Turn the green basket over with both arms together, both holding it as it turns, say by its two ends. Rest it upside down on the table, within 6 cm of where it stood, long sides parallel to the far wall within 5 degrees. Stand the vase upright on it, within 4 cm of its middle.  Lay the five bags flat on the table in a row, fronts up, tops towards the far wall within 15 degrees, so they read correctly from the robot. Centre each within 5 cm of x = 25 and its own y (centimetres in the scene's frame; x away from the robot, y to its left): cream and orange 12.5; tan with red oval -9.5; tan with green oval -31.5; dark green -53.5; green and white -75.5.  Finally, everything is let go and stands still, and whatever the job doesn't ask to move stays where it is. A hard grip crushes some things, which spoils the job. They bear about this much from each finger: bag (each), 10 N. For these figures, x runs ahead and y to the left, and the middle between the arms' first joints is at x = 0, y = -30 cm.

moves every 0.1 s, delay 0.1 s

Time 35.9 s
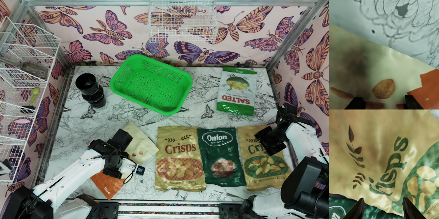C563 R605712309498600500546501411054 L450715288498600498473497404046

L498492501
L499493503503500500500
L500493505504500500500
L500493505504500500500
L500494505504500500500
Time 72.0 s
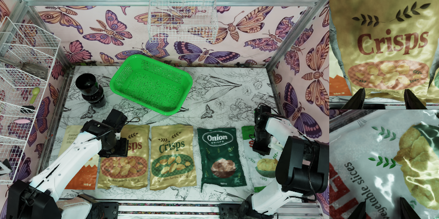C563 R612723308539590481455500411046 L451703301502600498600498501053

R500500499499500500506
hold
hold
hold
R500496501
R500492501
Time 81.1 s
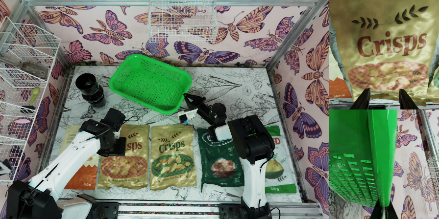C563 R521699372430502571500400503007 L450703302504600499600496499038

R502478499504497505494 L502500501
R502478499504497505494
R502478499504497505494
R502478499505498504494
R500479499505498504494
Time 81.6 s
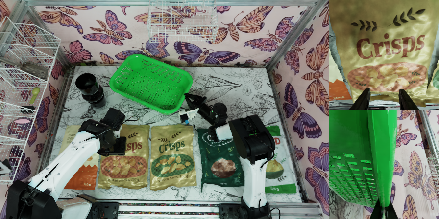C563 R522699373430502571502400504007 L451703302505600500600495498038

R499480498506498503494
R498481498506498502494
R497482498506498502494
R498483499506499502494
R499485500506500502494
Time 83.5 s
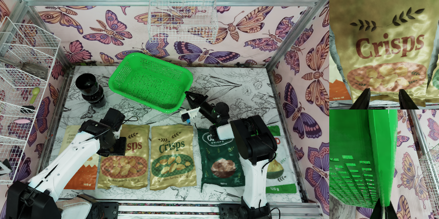C563 R523694372428496570505400500006 L451703302506600500600494498038

R520483504500488500495 L503494541520519477500
R525481504499485500495 L507492550527526474500
R525485502498482500495 L511489553533532475500
R522493499496479499495 L513487555538534476500
R518503497494476498495 L513485554542535480500
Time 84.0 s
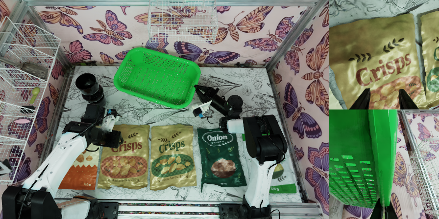C563 R534685376421491561507400495006 L449703315533593517593471475038

R517511497493475498495 L512484553545535482500
R515520498491476498495 L511484550547535487500
R515533499487477498495 L510483548549534489500
R513541499485480498495 L508480545551533493500
R511540499484482499495 L507478543553531496500
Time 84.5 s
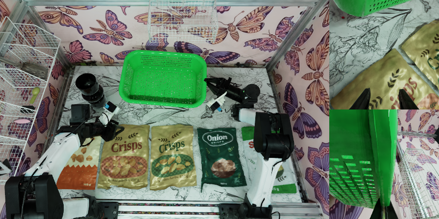C563 R542677377408490538506401489006 L450701332561569539570477432038

R508535499485487499495 L505477539554529499500
R505531501485491500495 L504478536555527501500
R503530502485495501495 L502478533555526504500
R502531504485498501495 L501478531556524506500
R502533506484500502495 L501478528556522509500
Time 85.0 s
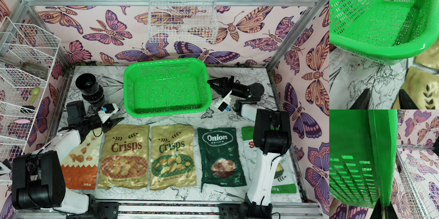C563 R545678375403493523505401489006 L450698345576542550545522414038

R502533508484501502495 L500477526557521510500
R503533510484502502495 L499477524557519512500
R503533511483503502495 L498477524557517514500
R503530510484503502495 L498476524558515515500
R502521508487503502495 L499477522558514516500
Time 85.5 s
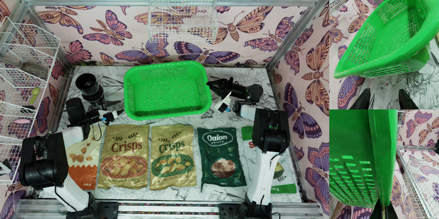C563 R545682375403494522505400494006 L450694354583519552523573436038

R501512506492503502495 L498480519553512516500
R501506504495502501495 L498483515549510515500
R501504503497502501495 L498486511539507512500
R500503501 L498490508530505509500
R500502499 L498495505519503506500
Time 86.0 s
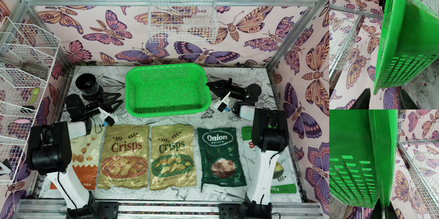C563 R545685377403494525507400502006 L450689361588504548504599484038

R500502498 L498497504511502503500
R499501498 L498500503506501502500
L497502503504501501500
L497503504
L497503504
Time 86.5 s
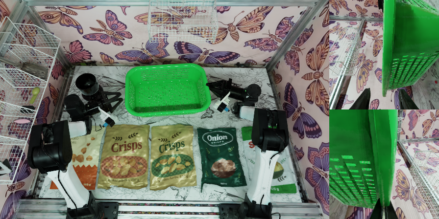C563 R545686377404494526507400503006 L450687361588501547501600496038

L498503503
L499502502
hold
hold
hold
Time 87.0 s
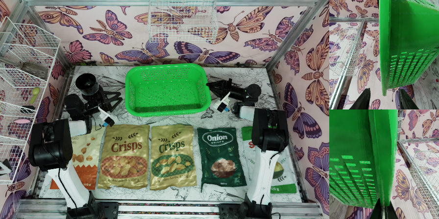C563 R545686377404494526507400503006 L450688362589501546500600498038

hold
hold
L502500502
L504500504
L509500510
L515500515498499500500
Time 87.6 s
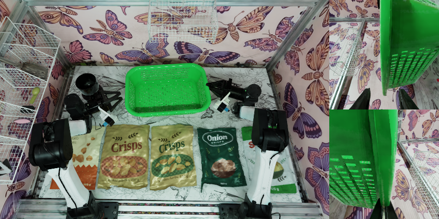C563 R545686377404494526507400502006 L450687363589501546500600498038

L519501519498498499500
L522502519497498499500
L517504517497497499500
L511503513496497499500
L506502509496497499500
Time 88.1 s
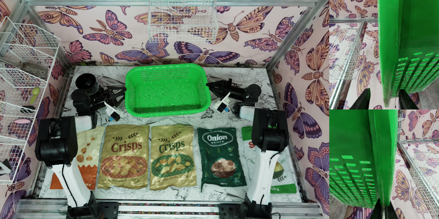C563 R545686377403494525507400502006 L456687368589500545500600500038

L504502506496497499500
L504503503496498499495
L504504502497499499495
L504503502497499499493
L504503502497499500493
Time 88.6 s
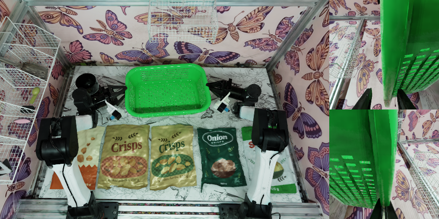C563 R545686377403494525507400502006 L456687370588500547500600499033

L504502501498499500493
L503501501498500500493
L502499500500500500493
L502498499501500500493
L501498499501501500493
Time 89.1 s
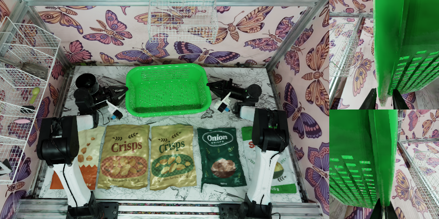C563 R546686377404494526507400502006 L457688371587502548500600496020

L501498499501501500493
L501498499501501500493
L501498499501501500494
L500498499501501500495
L501498499501501500495
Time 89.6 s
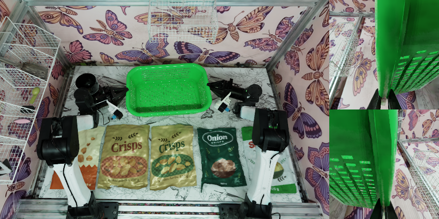C563 R546686377404494526507400502006 L457688371587502549500600496007

L500498499501501500495
L500498499501501500495
L500499499500501500495
L501499499500501500506
hold
hold
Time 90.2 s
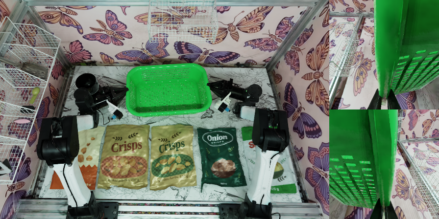C563 R546686377404494526507400503006 L457688371587501549500600496007

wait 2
R499499500498500500506 L500499499498501499500
R500498500495500500500 L500498499496502498500
R500496500488499502500 L500496499490502494500
R501493499483498503500 L501494499484502491500
R503488499475498505500 L502492500476501486500
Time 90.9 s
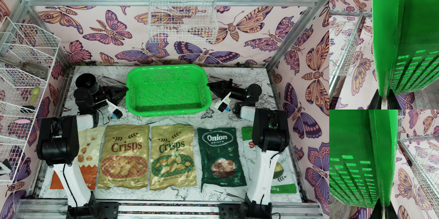C563 R546687378404495526508401509007 L457688371588502548503600491006

R504483499467498507500 L503490501468499483500
R508479499460498508500 L506488503461499479500
R511473499455498509500 L509486505457498476500
R515472500453498510500 L512482507455499475500
R516475500451499511506 L514482509454499475500
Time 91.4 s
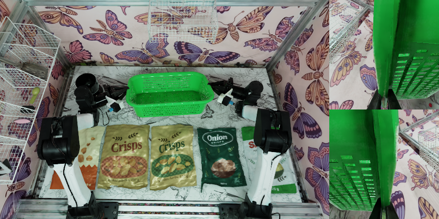C563 R548687379404497527516413546008 L458687371589503546521587455008

R517480500450499512500 L514483510453499475500
R517481500450499513500 L514486511452498475506
R518483500451499514500 L515490512452497474500
R518484500452500514500 L515494513453496474500
R518484501453500515506 L515499513454496474500
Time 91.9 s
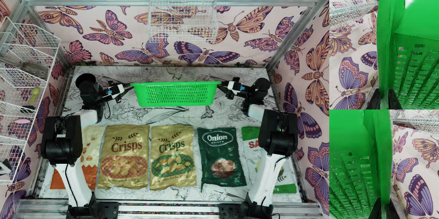C563 R555686380404498529527455585010 L465683374590503543537547420009

R518486502454500515500 L515504514455497473500
R518489503455500515500 L515511515455498473506
R517496504455500515500 L515514515456499472500
R515502504455500515500 L513513515458499473500
R513509504454501515500 L511510514459498474500
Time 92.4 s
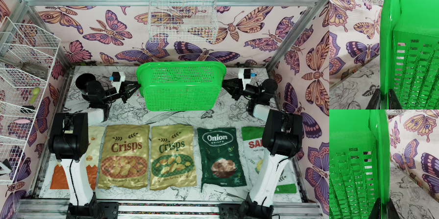C563 R561685380405497531531510595010 L471686376592500540540488409009

R510516503453502516500 L509511512459497476500
R509519503453503517500 L509512511459496477500
R506525502452504518500 L507516510458495478500
R504529502451505519500 L505521509457495479500
R502531502452506519500 L504524508456495480500
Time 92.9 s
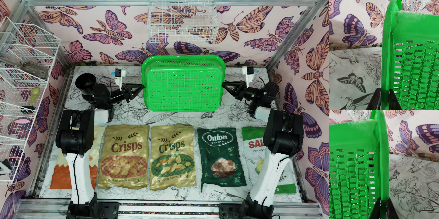C563 R565692380407496536525563573008 L474693378592499540530435430008

R501530503453506519500 L503527506455495481500
R500528503455505518500 L504529505456494482506
R500528503457503517500 L503531504458493482500
R499526501463502514506 L503530503463493484500
R498525499468500512500 L502529502468493486500
